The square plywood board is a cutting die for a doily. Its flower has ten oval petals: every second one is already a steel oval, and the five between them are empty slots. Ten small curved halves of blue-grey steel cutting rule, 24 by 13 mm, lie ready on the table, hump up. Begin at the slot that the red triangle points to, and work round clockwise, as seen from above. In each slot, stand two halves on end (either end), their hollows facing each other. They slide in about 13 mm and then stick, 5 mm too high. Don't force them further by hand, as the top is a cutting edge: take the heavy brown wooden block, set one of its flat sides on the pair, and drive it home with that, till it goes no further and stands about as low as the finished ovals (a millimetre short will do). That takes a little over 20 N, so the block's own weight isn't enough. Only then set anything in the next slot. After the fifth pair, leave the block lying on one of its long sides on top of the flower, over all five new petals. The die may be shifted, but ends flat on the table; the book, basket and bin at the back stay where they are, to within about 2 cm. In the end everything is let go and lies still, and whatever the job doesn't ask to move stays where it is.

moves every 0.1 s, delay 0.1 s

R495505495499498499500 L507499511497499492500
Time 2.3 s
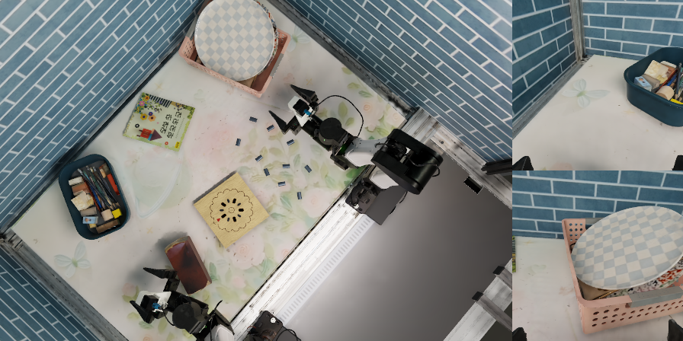C584 R514790332426514566565491575094 L416790199408518535536502593094

R491511490498496497500 L515498523495497485500
R489513488495492492500 L520493532493496479500
R489512488494490488500 L521495530492493476500
R490508490492488485500 L522510521488490471500
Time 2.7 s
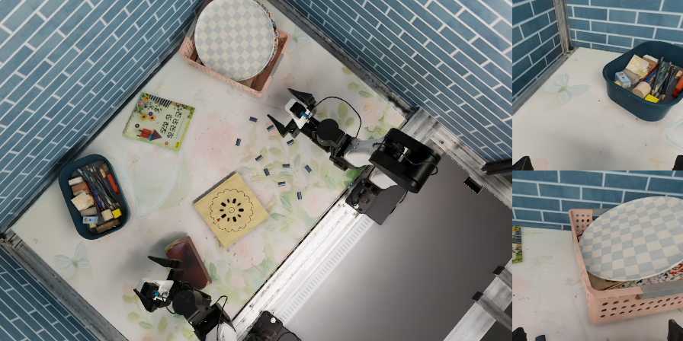C584 R512793329424520562562491578094 L420785210411528537538500592094

R490506491490487484500 L525520516485490469500
R492512490487486482500 L527522515484490469500
R496519490485487480500 L528522515484490469500
R498522488483487479500 L529521514485490470500
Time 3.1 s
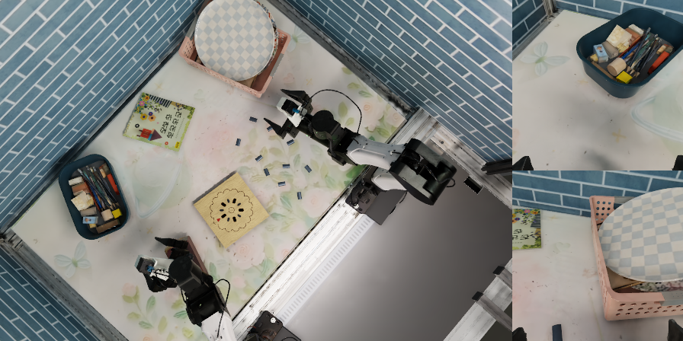C584 R509792328421533551551490585094 L427784222421553531535498594094

R499520487482487480500 L530519514486490471500
R494522482482486481500 L531518514487490471500
R489525476483485483500 L532517516488491470500
R492523478487489487500 L533517517488492470500
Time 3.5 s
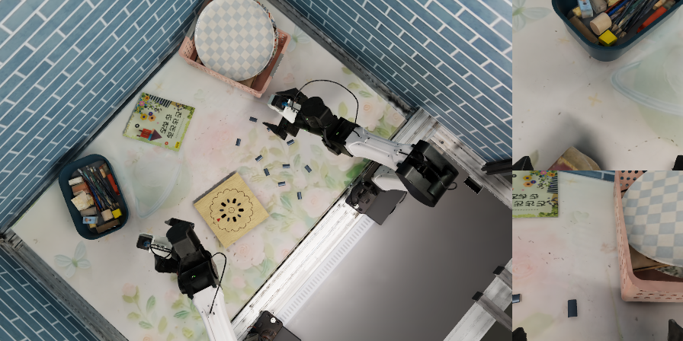C584 R506796326423553536540495592094 L433787233437575520529499596094

R498519483491493491500 L535517517488493470500
R500508489495495496500 L536518517488493469500
R499501494498497499500 L537518517489493469500
R497498496 L529514505490495477500
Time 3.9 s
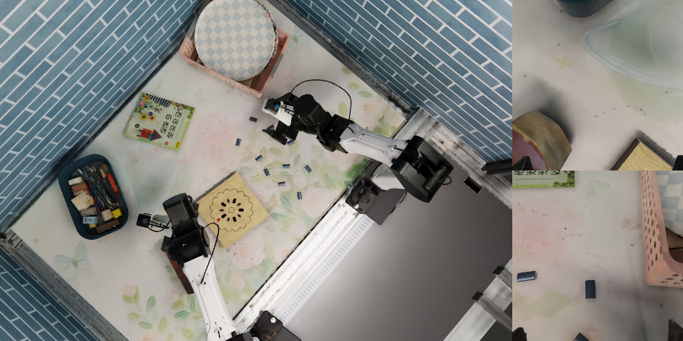C584 R506802321427563527534501594094 L440790244458590512524498597094

R497498498 L529513502491495479500
R497497498 L528511501491496480500
R497497499 L525509508492496481500
R498498499 L520509504493497485500
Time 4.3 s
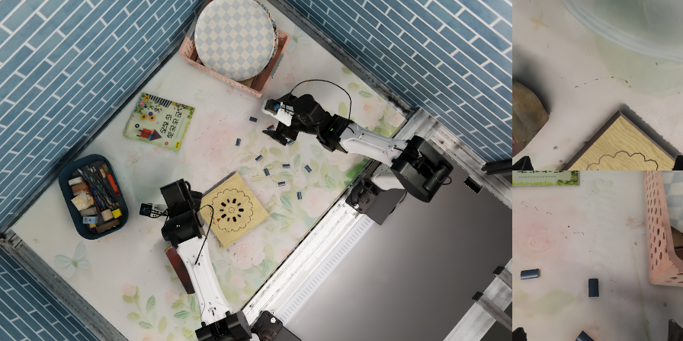C584 R506802321426563525533501594094 L446792250476597508520497598094

R499499500 L519509499492497486500
L518507496492497488500
L516506500493498489500
L515507499493498490500
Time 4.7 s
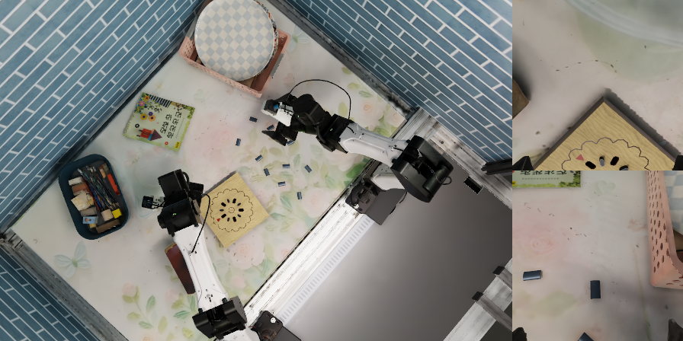C584 R505802321426563524532501595094 L449794254487599506518497598094

L515507498493498490500
L514506497493498491500
L514506497493498491500
L513506496494498492500
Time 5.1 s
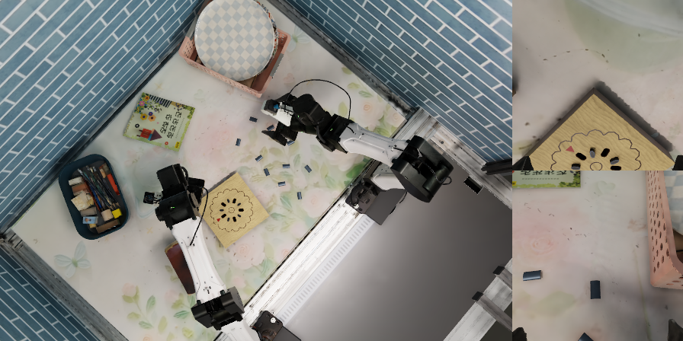C584 R505802321426563524532501595094 L451795257494600504516497599094

L512505494494499493500
L510505492494499495500
L508503492494499496500
L507504492494499497500
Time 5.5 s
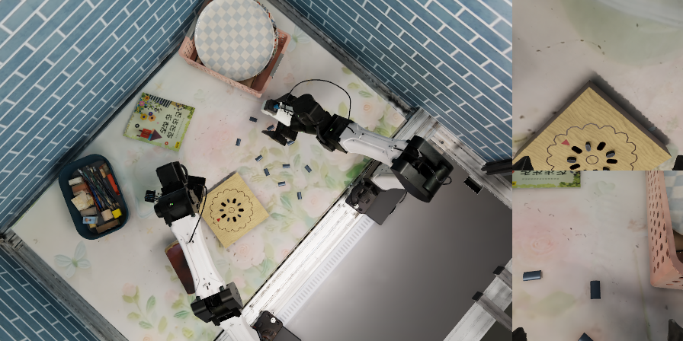C584 R505802321426563524532501595094 L453795258498600504516497599094

L506504492495499498500
L506505492495499498500
L505504493495499498500
L504504494496499498500
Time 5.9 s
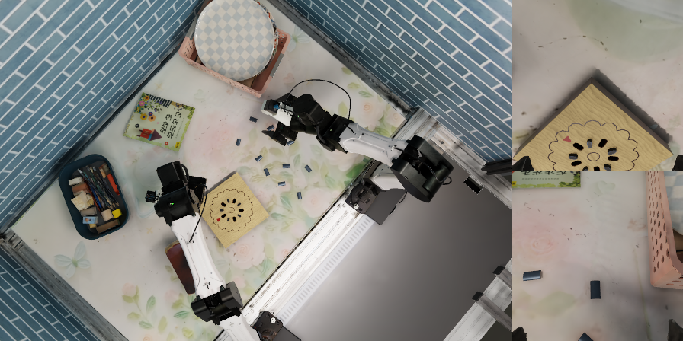C584 R505802321426563524532501595094 L454795257499600502515498599094

L502503497
hold
L500498500
L499498501
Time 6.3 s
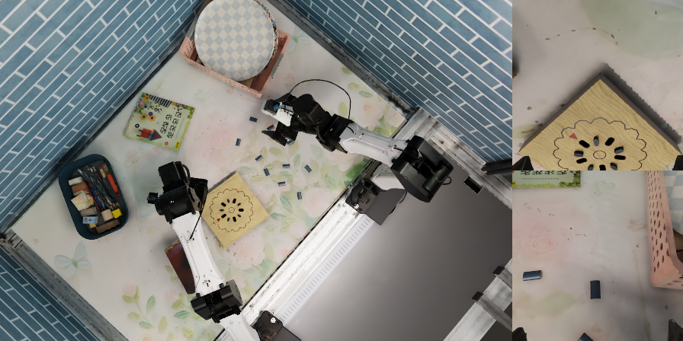C584 R505802321426563524532501595094 L454797255501600498514502599094

L499498501
L499498501
L499498501
L499498501
L499498501
L499498501
L499498501
R493507501499499498460 L499511501
R486515502498498497460 L498523500
R483519502502499504460 L498533499
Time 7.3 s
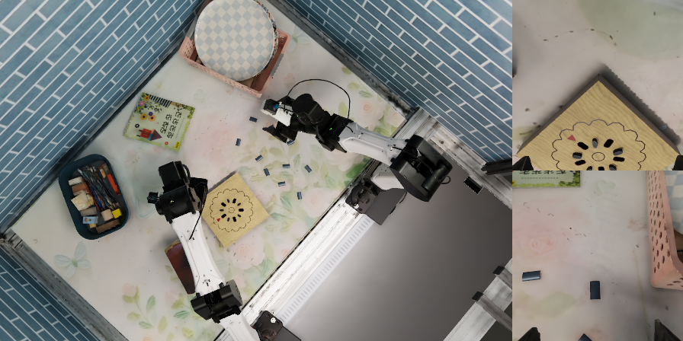C584 R504803321427564524532502595066 L455799255501600497514502599094

R484518501507500513468 L496532501503500501500
R487523500508501515477 L495527506505501503500
R488529502506502513493 L495525507506501503500
R488515504505503510500 L494512508506501503500
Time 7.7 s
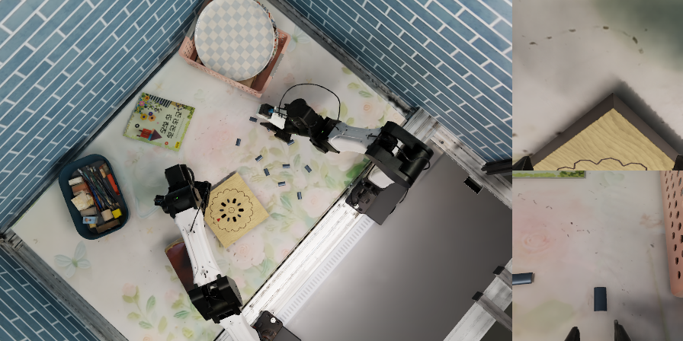C584 R501814321423560524530501595024 L455813253503600493515506599094

R491498505505503509500 L495514507506501503500
R494487504505502508500 L495519506505501503500
R498490502503502506500 L502516499503501502500
R502496500501502503500 L507506496503500502500
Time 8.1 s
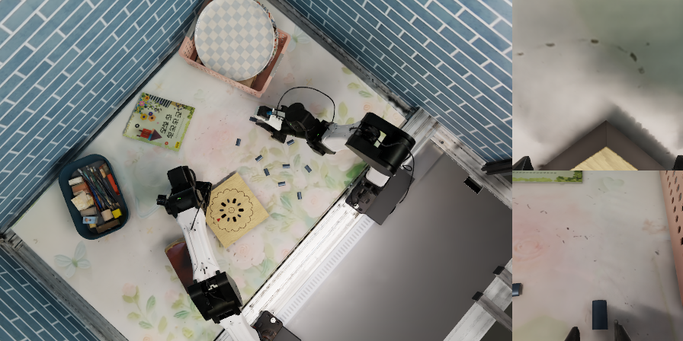C584 R497816322420553527531499595024 L455821254502600496515504599094

R504500498 L512497494503500502500
R504502498 L516495490
R502502498 L521494488
L527494483
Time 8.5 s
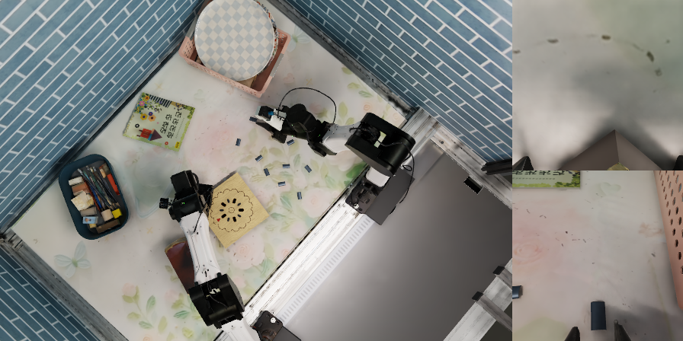C584 R498815322419552528532499595024 L456823253499600500512500599094

L532494479497503498500
L534495477496503497500
L535495476496503496500
L535496475495503496500
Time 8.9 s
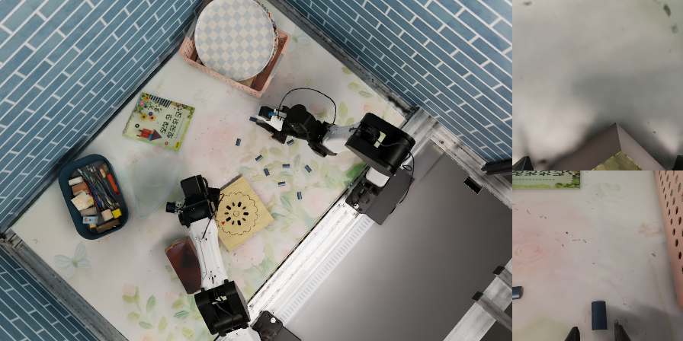C584 R498815322419552528533499595024 L461822251496600503512498599094

L534497474495503496500
L532497476495503495500
L530498476494503495500
L525498479494503495500
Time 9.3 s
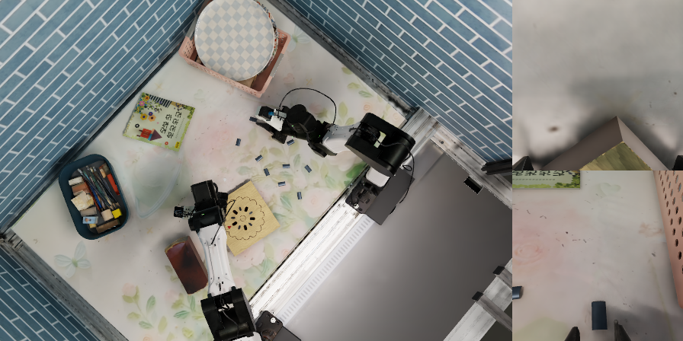C584 R498815322419552528533499595024 L467821248495600504512497599095

L523499479494503495500
L524499478494503495500
L526500477494503494500
L527500476493503494500
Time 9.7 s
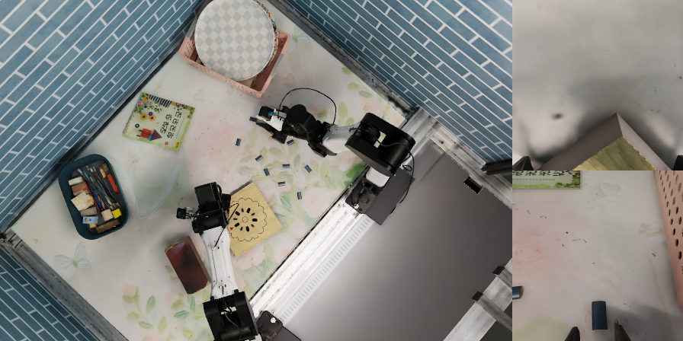C584 R498815322419552528533499595024 L468821247494600505512496599095

L527500476493502494500
L525500477493503494500
L523501478493503494500
L521501480493503493500
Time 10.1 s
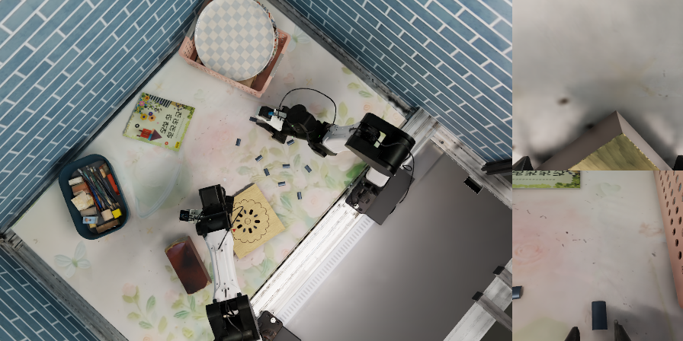C584 R498815322419552528533499595024 L470821246494600505512496599095

L520501480492503493500
L520501480492503493500
L520501480492503493500
L519501480493503494500
L517501482493502494500
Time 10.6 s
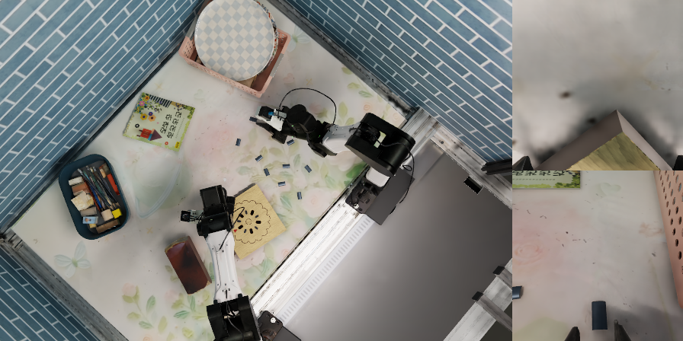C584 R498815322419552528533499595024 L472820245495600505513496599095

L511502485494502496500
L506502488494502497500
L505502489495502498500
L504502490495501498500
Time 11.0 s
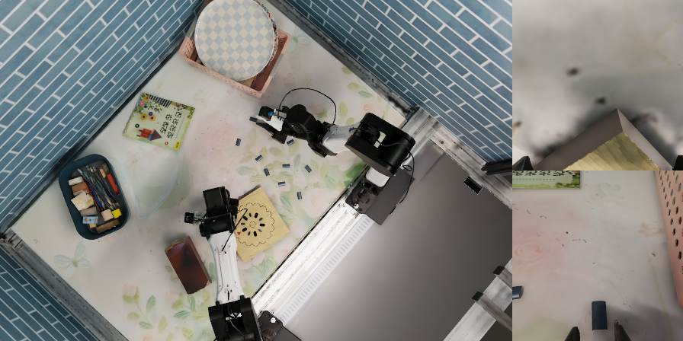C584 R498815322419552528533499595024 L475820243498600503513497599095

L503502490495501499500
L502502492496501499500
L501502493496501500500
L501502493497501500500
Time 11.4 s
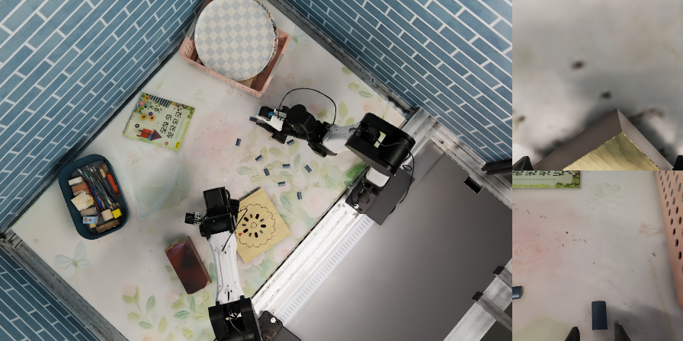C584 R498815322419552528533499595024 L475820242499600502513498599095

L500502494497501500500
L499502495
L499502495
L499502496
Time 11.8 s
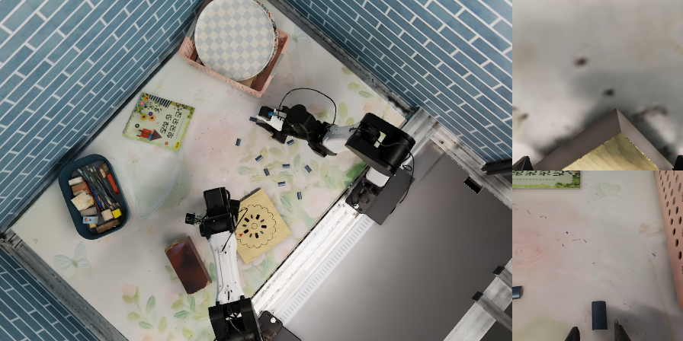C584 R498815322419552528533499595024 L476820242500600501514499599095

L499502496
L499502496
L499502496
L499502496
L499502496
L499502496
L499502496
R492507504499498499500 L499502496
R486513508499497498500 L499502496
R485514509499497498500 L499502496
R489513506498498498500 L499502496
R495511502498498498500 L499502496
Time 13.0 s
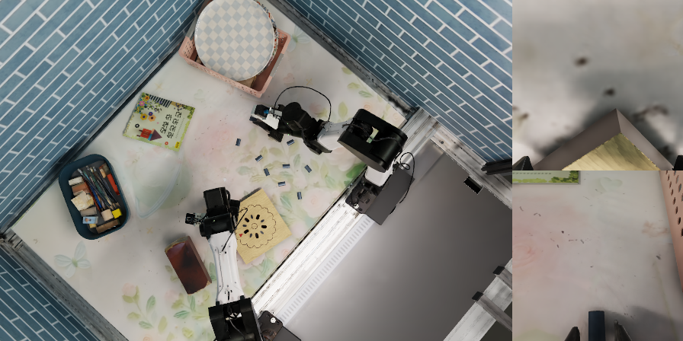C584 R495818323420554527532500595024 L476820242500600501514499599095

R496510501 L499502496
R496511501 L499502496
R496509501498498499500 L499502496
R496506502 L499502496
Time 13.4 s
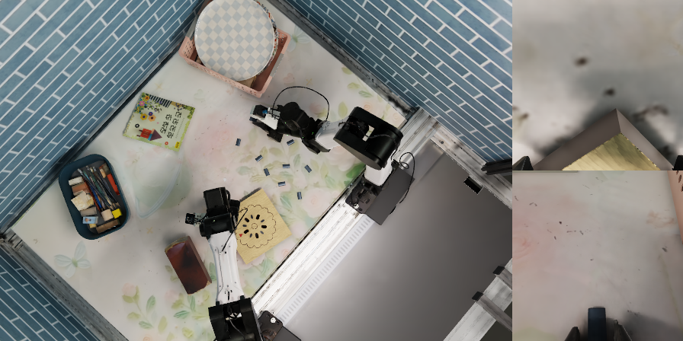C584 R495822323421556526532500595024 L476820242500600501514499599095

R495503503 L499502496
R496503502 L499502496
R496503502500499500495 L499502496
R496503501500499500495 L499502496
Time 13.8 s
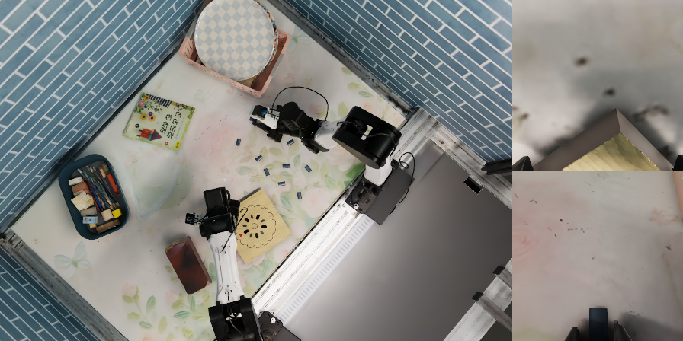C584 R495822323421556525531501595023 L476820242500600501514499599095

R496503502500499500495 L499502496
R497503503500499500495 L499502496
R498502502500499500495 L499502496
R499502500500499500495 L499502496
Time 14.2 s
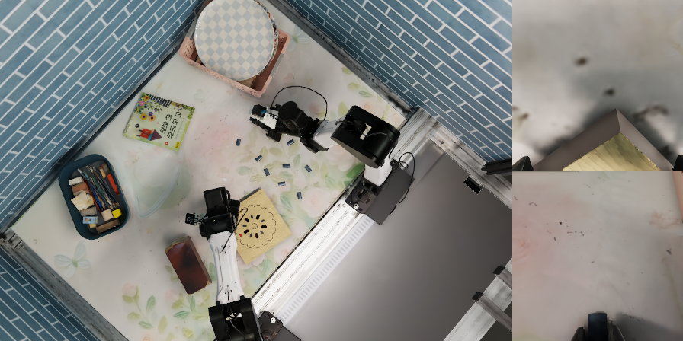C584 R494822323421556525531501595016 L476820242500600501514499599095

R500503499499499499495 L499502496
R501502500499500499495 L499502496
R501502500499500499495 L499502496
R502503500499500499495 L499502496
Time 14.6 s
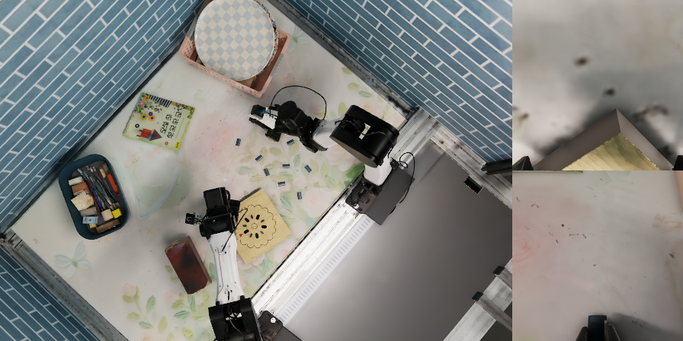C584 R493822323420555524530501596012 L476820242500600501514499599095

R502502500499500499495 L499502496
R502490500501500502508 L499502496
R502478500503501504500 L499502496
R502479500503501504500 L499502496
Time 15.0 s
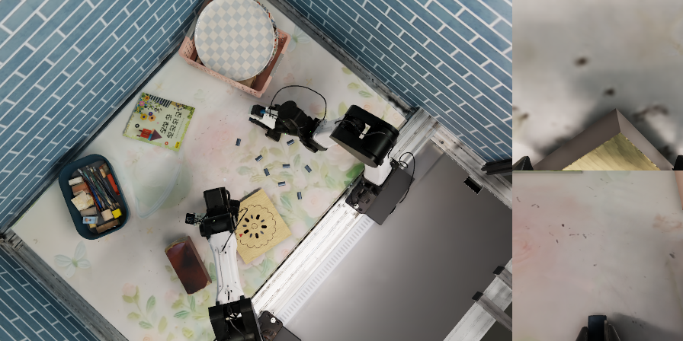C584 R494822323420556524529501596012 L476820242500600501514499599095

R501480500503501504500 L499502496
R499484501503501504500 L499502496
R500489501502501503500 L499502496
R500489501502501503500 L499502496
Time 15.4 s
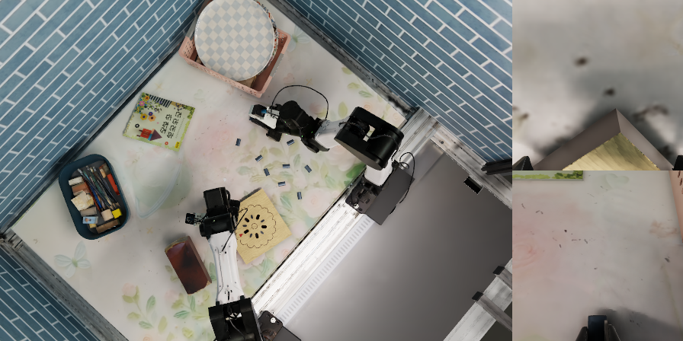C584 R494820323420554524529500596012 L476820242500600501514499599095

R500489501502501503500 L499502496
R499489501502501503500 L499502496
R498490502502500503500 L499502496
R498494502 L499502496
R499497501 L499502496
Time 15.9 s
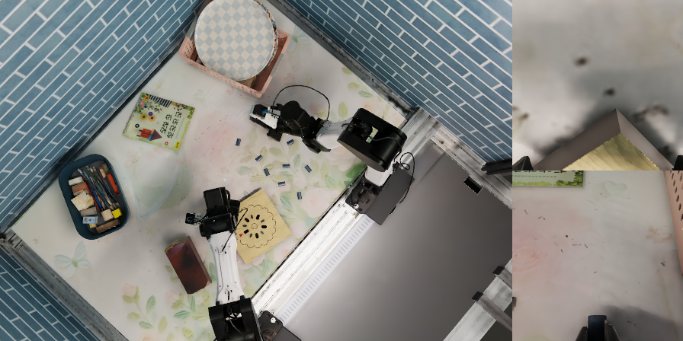C584 R494817323419553525530500596012 L476820242500600501514499599095

L499502496
L499502496
L499502496
L499502496
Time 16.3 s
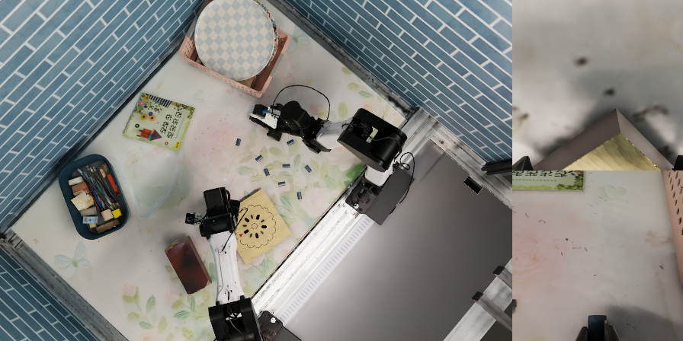C584 R494817323418552526530499596012 L476820242500600501514499599095

L499502496
L499502496
R500489497496502501500 L490492498
R500477494491503502500 L482482499
